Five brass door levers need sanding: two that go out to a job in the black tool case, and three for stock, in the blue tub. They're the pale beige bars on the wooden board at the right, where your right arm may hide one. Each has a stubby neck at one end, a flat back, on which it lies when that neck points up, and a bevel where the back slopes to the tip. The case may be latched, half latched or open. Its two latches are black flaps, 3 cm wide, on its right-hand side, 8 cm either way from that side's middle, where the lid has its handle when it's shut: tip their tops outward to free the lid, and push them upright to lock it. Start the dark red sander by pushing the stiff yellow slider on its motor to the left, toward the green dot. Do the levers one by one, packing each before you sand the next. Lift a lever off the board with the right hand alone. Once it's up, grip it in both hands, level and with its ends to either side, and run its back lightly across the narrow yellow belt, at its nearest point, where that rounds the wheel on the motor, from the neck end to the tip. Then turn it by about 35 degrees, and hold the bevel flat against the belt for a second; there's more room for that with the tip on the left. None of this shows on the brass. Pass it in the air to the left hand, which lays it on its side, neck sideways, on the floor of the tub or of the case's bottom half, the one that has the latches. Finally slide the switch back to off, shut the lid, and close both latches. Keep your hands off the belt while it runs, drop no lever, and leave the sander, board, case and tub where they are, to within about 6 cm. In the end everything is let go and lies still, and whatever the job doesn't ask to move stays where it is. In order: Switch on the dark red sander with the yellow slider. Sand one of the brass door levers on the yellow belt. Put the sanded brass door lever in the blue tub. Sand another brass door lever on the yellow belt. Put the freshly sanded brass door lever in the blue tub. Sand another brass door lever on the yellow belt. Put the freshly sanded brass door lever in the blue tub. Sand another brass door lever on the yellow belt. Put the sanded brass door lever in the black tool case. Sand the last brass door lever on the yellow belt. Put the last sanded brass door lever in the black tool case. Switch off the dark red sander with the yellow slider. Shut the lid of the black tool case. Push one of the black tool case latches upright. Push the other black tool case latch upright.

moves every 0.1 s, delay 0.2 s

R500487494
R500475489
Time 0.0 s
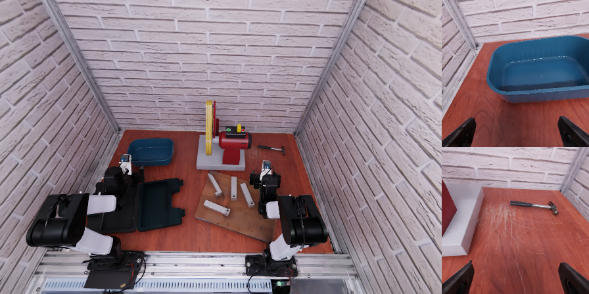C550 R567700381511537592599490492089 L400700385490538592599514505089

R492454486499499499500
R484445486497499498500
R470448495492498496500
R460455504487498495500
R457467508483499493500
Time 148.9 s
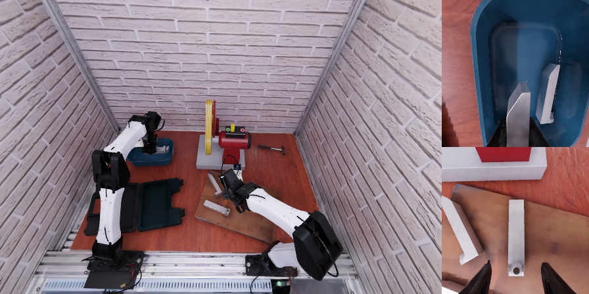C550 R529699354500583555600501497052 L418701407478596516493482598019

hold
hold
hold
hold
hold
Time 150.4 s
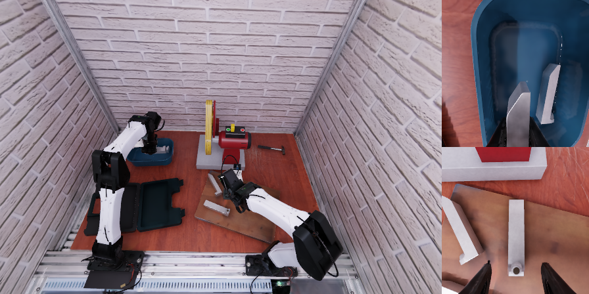C550 R529699354500583555600501497052 L418701407478596516493482598019

hold
hold
hold
hold
hold
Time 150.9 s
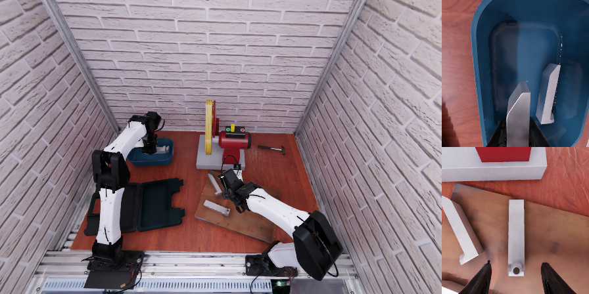C550 R529699354500583555600501497052 L418701407478596516493482598019

hold
hold
hold
hold
hold
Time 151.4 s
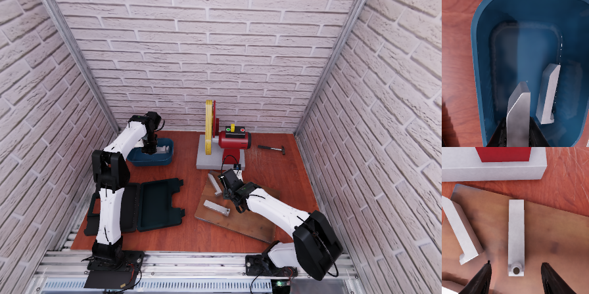C550 R529699354500583555600501497052 L418701407478596516493482598019

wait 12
R500509502 L500513501497500500490
R501518505 L500525501495500500490
R501524506 L499536501492500500490
R499522508 L500543501491500500490
R496513510503500503500 L500539502492500500490
R495510510504500503500 L501529503495501499490
R496509509504500503500 L502519504497501499490
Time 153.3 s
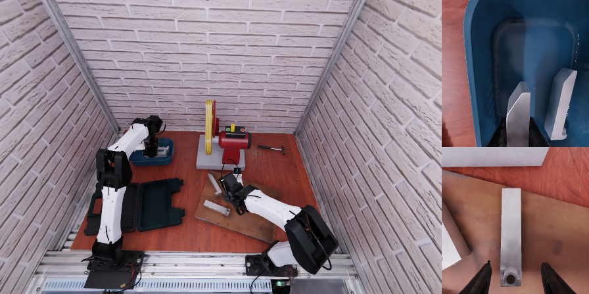C550 R530707354503585553600499497052 L417709406477597509493489599019

R496507507503500502500 L502513505
R497507506 L502514504
R497506507502500502500 L502515503498501499490
R498507506 L502515503497501499490
R498505505 L501514501497501499490
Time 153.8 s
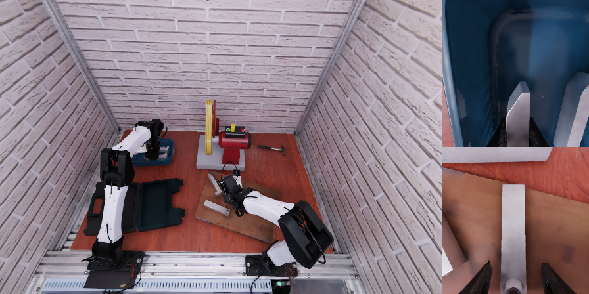C550 R530712355502584554600500496052 L417715406477597506493492599019

R498501504 L501515501496501499490
R498499504 L501514500497501500490
R498498504 L501515501497501500490
R498499503 L502514500497501500490
R499499503 L501512500497501500490
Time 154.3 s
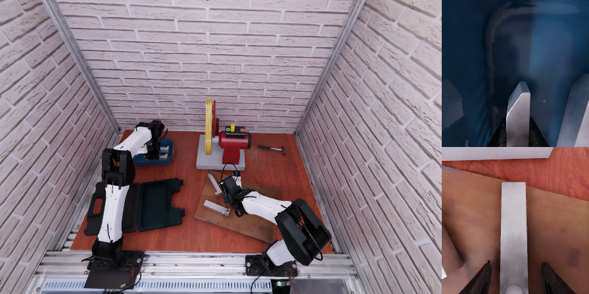C550 R530714356501584554600501496052 L417718407478597505493493600019

R499499503 L502510500
L502508500
L502507500
L502507500
L501506500
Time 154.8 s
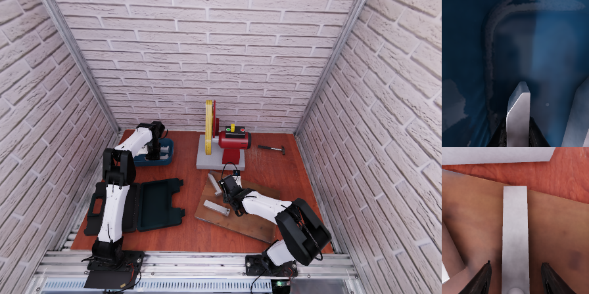C550 R529713356500583555600502496052 L417719407477597504493494600019

L501503500
hold
L501499499
L501500497
L500500497
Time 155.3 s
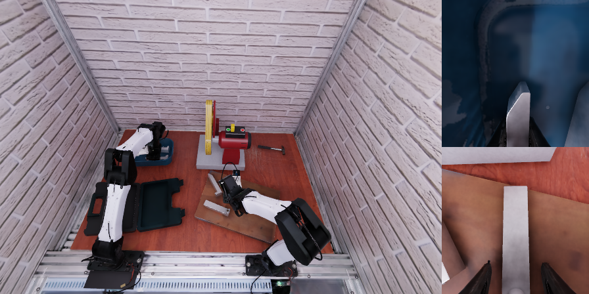C550 R529714356500583555600502497052 L418721408478597504494495600019

L501500498
hold
hold
hold
hold
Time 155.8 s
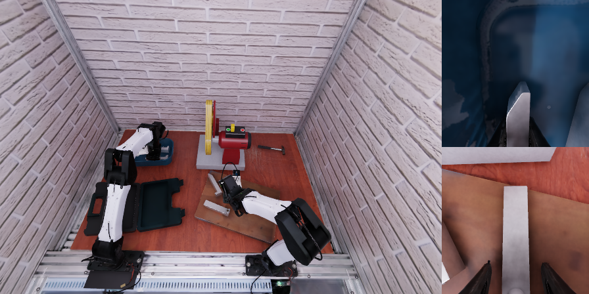C550 R529714356500583555600502497052 L418721407478597503494496600019

hold
hold
hold
hold
hold
